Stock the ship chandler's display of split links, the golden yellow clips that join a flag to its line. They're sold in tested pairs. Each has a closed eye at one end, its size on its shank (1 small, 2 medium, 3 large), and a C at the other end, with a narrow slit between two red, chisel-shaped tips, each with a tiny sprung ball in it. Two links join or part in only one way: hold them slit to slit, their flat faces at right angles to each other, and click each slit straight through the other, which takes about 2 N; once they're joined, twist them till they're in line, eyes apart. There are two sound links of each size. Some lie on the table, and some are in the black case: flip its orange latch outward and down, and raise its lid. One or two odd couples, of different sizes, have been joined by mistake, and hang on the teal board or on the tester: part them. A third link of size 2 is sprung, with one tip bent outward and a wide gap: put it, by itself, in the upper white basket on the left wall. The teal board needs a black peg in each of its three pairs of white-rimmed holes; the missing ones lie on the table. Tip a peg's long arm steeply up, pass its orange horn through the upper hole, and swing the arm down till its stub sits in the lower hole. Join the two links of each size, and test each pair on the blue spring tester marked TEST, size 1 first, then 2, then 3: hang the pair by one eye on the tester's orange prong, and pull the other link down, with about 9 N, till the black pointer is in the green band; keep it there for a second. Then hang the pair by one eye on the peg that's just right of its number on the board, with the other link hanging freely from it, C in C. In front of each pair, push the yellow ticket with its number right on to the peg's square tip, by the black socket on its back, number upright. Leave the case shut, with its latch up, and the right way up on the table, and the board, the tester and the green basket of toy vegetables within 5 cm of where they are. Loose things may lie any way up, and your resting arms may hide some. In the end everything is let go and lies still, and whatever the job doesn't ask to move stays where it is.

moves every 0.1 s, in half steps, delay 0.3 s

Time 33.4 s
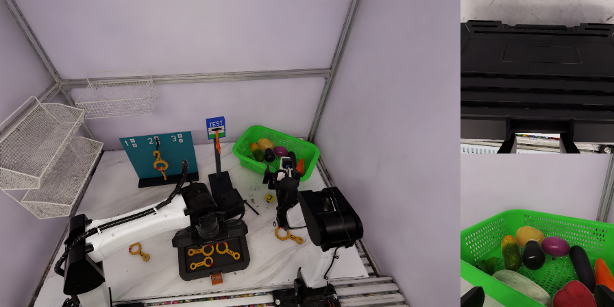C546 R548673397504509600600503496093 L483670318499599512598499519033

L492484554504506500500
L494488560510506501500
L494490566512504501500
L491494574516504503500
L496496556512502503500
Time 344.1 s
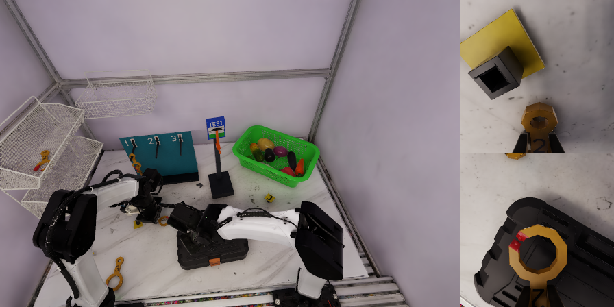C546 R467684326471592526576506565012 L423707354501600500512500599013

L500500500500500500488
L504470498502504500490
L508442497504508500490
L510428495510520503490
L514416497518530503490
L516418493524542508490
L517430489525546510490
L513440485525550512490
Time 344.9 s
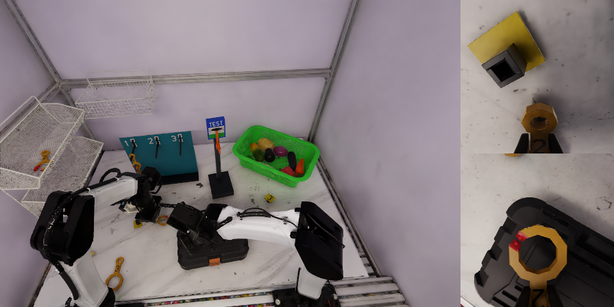C546 R467684326471592526576506565012 L423703354501600501516499599012

L509448483525550514490
L509446491529550514490
L512444497531550514490
L514442499533550516490
L514442499533550516490
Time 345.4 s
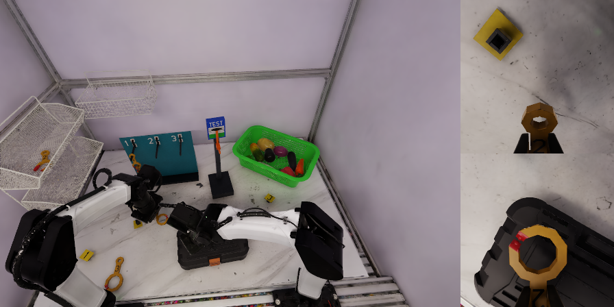C546 R467684326471592526576506565012 L426692351499599514542487590012

L514440499535550518490
L512440501535548518490
L514438503535548518490
L514438503537548518490
L516436503537546518490
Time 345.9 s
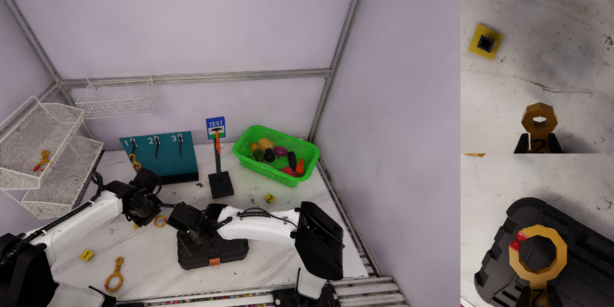C546 R467684326471592526576506565012 L428684347498596529568480571012

L516436503539546519490
L518432505541546519490
L516432505541544521490
L518428505543544521490
L520426505543542521490
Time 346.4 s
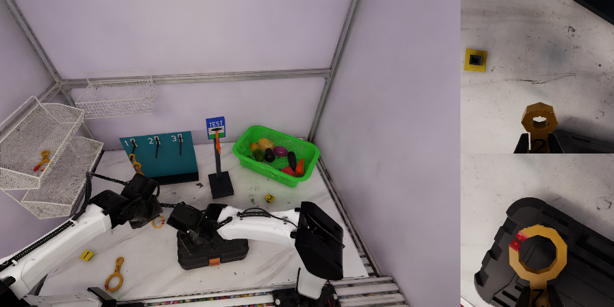C546 R467684326471592526576506565012 L431676344500589545587478545012

L520426505545542521490
L520424505545540521490
L520422505547538521490
L520418505547538521490
R502486496505506514490 L520416505549536521490
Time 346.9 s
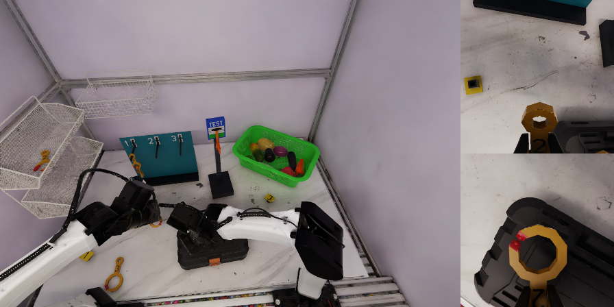C546 R467684326471592526576506565012 L433667342504580560598484515012

R505472492510512529490 L520414505549534521490
R509454493513518541490 L522412503551534521490
R500430500519522551490 L524408504553532521490
R488422503520524557490 L522406501553530521490
R488428503518524557490 L522402501555528520490
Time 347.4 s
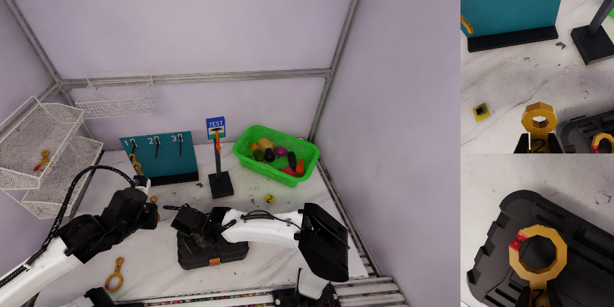C546 R470685325469591528577507563012 L436657339510568573599498488012

R486430507518524557490 L522398499555526520490
R483426509520524557490 L522396497557524518490
R473416514520522561490 L522392495557524518490
R469408518522520564490 L520388493557520516490
R465402522522520564490 L521384491557518516490
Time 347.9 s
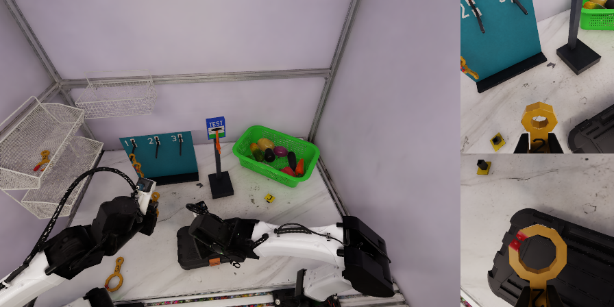C546 R473677324450576541580523555012 L440646337518552584593520468012

R465398522522518566490 L523380489559516516490
R465394520522518568490 L524382494557516514490
R467392520520518567490 L526380496557518512490
R469388518518518569490 L532390506553522510490
R471384518517516571490 L539398511550528509490
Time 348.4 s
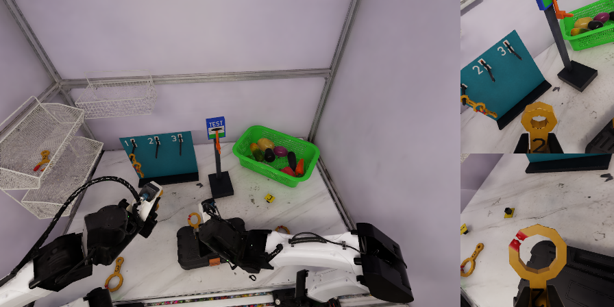C546 R470667327436553555576540551012 L445634335526533591580545461012

R475386516515516571490 L551406513546536507490
R475388514515516571490 L557408514544542507490
R475392512513514571490 L565408510544546507490
R477398511511514571490 L570402507544550507490
R481398511509512571490 L570390501546552503490
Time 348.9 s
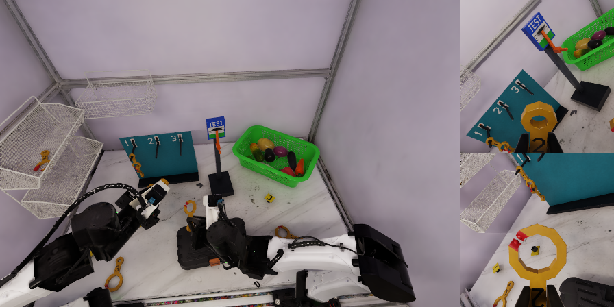C546 R466655330428525565565558549012 L450623338536517592566565462012

R483394509507512571490 L568374498550554501490
R485400515506510563490 L549376489545542491490
R485408517506508555490 L531388482537528484490
R485412517505506546490 L518402477531518482490
R485416517506502538490 L507408480527512480490
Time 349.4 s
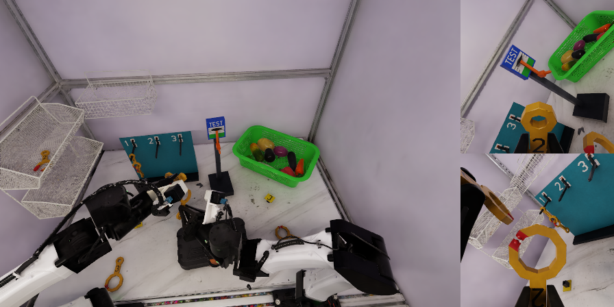C546 R461644334431499572548573548012 L461621344556516581542579455012

R487426515504502530490 L503410482526508478490
R487438517502500524490 L501410484524506477490
R483448515503500518490 L499418486521504479490
R483452513503498516490 L497432490517502483490
R481456511503496514490 L496456494511502487490
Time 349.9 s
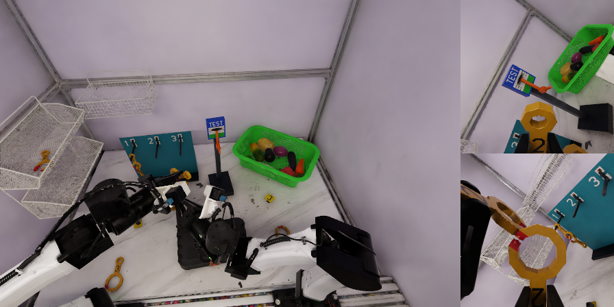C546 R459637337435487575538579547012 L465618343563512577538582457012

R481458509503496514490 L500478498507500492490
R484462503503496512490 L502496500
R484464499503494512490 L502504502
R488466497503494510490 L502510502
R488466495503494510490 L502512502
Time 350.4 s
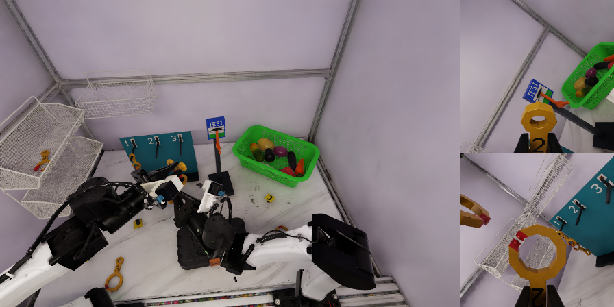C546 R458634340437485576537580547012 L464607342564499577544582463012

R488466497503494512490 L502512502
R488466497503494510490 L500512502
R490470497501496510490 L500512504
R494480498501498508490 L500512504
R498490498 L500512504
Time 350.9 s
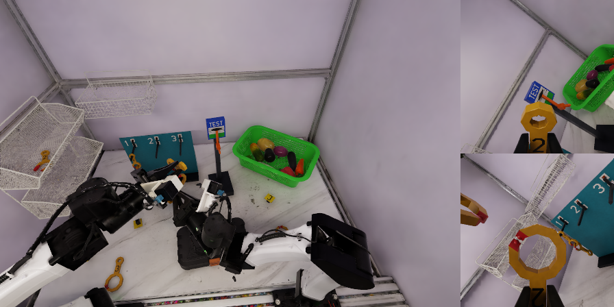C546 R457633340436484575536581547012 L465607341565498576545582464012

L500512502
L500510502
L500510502
L500506502
L500506502
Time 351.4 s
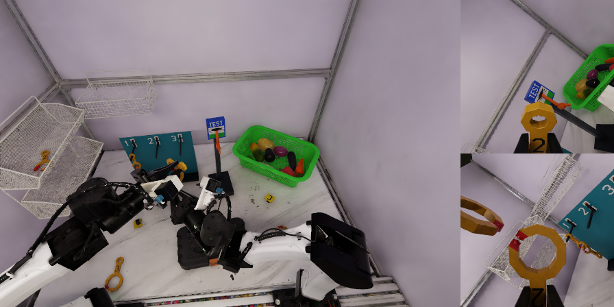C546 R456630340436481574532581548012 L464607341564499577545582464012

L500504500
L502504500
L502504500
L500504500
hold
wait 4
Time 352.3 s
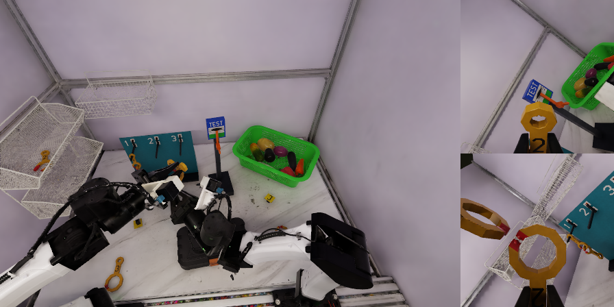C546 R456630340436481574532582548012 L465608342564500577544582463012

hold
R498502500
R498502498500498498490
R498498500
R498494500500498500490
R498494498
R496494498
R498496498
R498496498
R496496496
R496496496
R498496498
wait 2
R500496498
R502494498
R502494498
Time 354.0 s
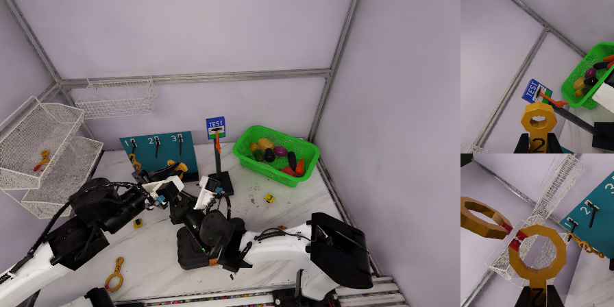C546 R455630340435481574532581549012 L465608342564500577544582463012

R504494500
R504494500
R502494500
R502494498
hold
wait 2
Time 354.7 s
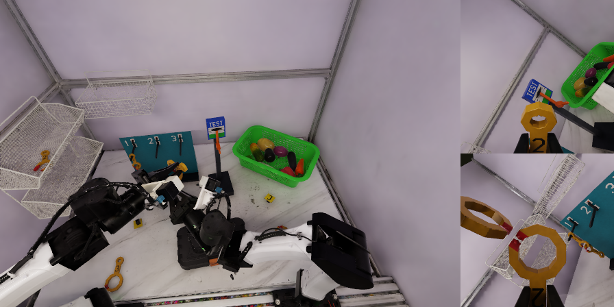C546 R455629340435481574532581549012 L464608342564500577544582463012

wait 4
R500498502502502502490
R500494502
R500488502502502504490
R500484502502502506490
R500482502502502506490
R500480502502502506490
R500482504502502506490
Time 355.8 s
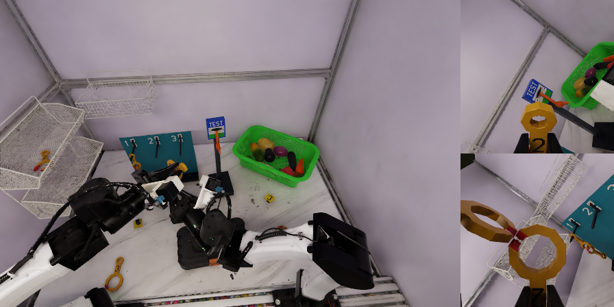C546 R455628340435480574531582549012 L464608342564500577544582463012

R500478504503502508490
R500474502503502508490
R500474502503500508490 L502506500
R500474502503500508490 L502508502
R500478502503502508490 L502510502
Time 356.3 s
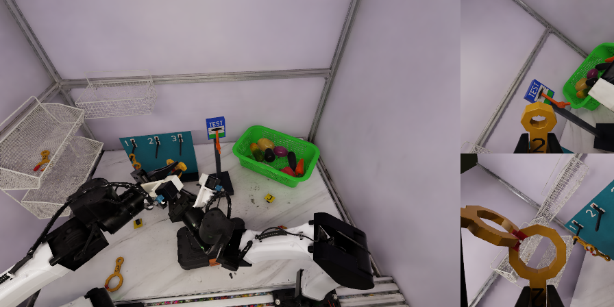C546 R455626340436479574530582549012 L464607342564499577545582464012

R498480500503500508490 L502510502
R500480500503500508490 L502510502
R500480500503500508490 L502508502
R500480500503500508490 L502508502
R500480500503500508490 L502508502
R500492500 L502504502
R498512500 L502492500
R496518502498500494490 L500490498
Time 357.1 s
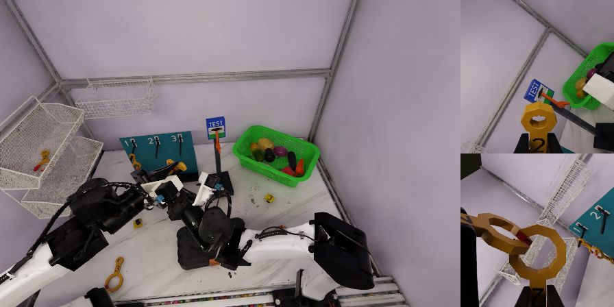C546 R455623340436476573526582550012 L464608342564500577544582463012

R496518502498502494490 L500490498
R496518502498500494490 L500490500
R496518502498500494490 L500490500
R498516502498502494490 L498490500
R498516500498500494490 L500490500
R498514500 L500490500
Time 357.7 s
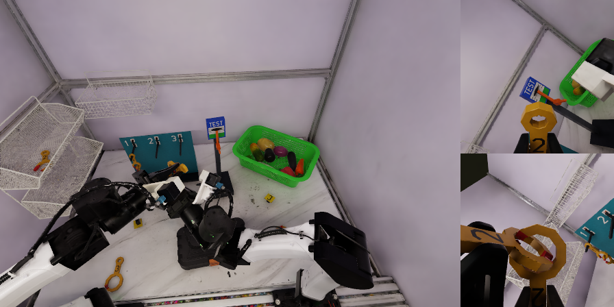C546 R455621340437473573524583551012 L464609342564502577543582462012

R500514502 L500492500
R498514500 L498496500
R500512500
R500510500
R500508500
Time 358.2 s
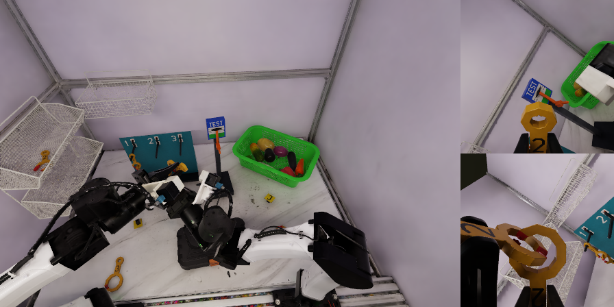C546 R455621340437474573525583551012 L464608342564500577544582463012

hold
hold
hold
hold
R504502502511502489490 L498496502489500489490
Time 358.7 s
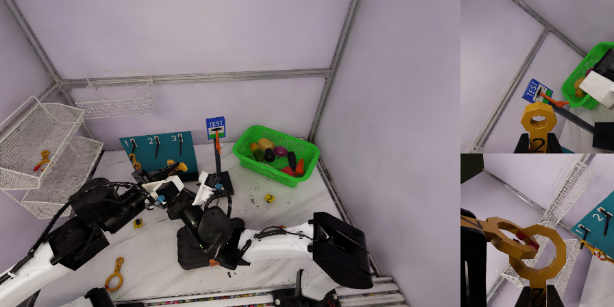C546 R455623340437476573526582550012 L464608342564500577544582463012

R506508504524504477490 L494492506479500477490
R508508507532504470490 L494488506472500466490
R508500507538502468490 L491486507466500462490
R508492505542500469490 L489484507465502460490
R508490503546500469490 L489480507463502457490
R508486501548498471490 L489476507463502457490
R508482501550498473490 L492474505465504456490
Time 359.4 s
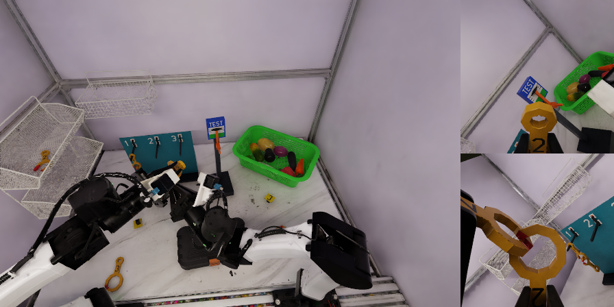C546 R456627342435477572541569559012 L464609342563500577556569454012

R508480501552496475490 L490476505465504456490
R508482501552496475490 L490478505465504456490
R506480500552496475490 L490478505465502456490
R504482498552496475490 L489478507465502456490
R504484498552496475490 L489480507463502455490
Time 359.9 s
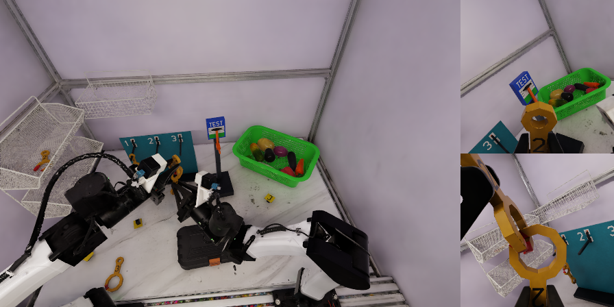C546 R458629344430474566554541573012 L462608344563501577570541442012

R504486498552494475490 L489484509463502457490
R502486496539494485490 L494486506472504470490
R499484492524494494490 L496486502483504481490
R497484488514494499490 L500486498493502491490
R499484490508496503490 L500488498
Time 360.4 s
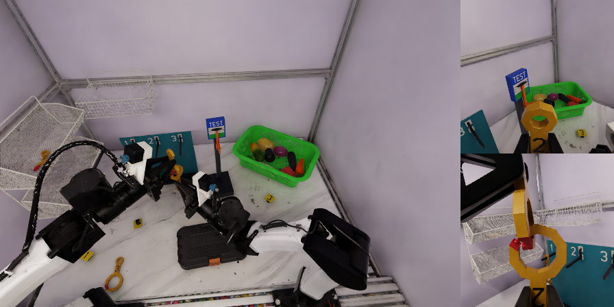C546 R459629347424471558558509581012 L460607346564501577577509437012

R500484494506496504490 L498486498
R502484494504496506490 L498486500
R502486496504498506490 L500488500
R502488498 L500492500
R502494500
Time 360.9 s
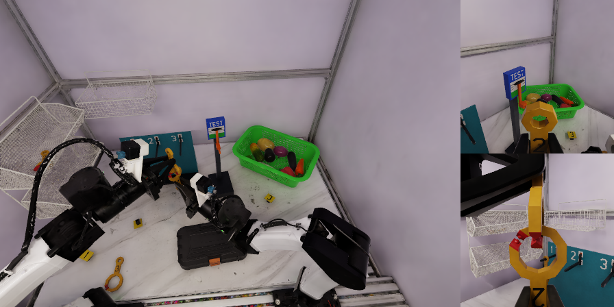C546 R459629346422470554557500582012 L460606346564501577577501436012

hold
hold
hold
hold
hold
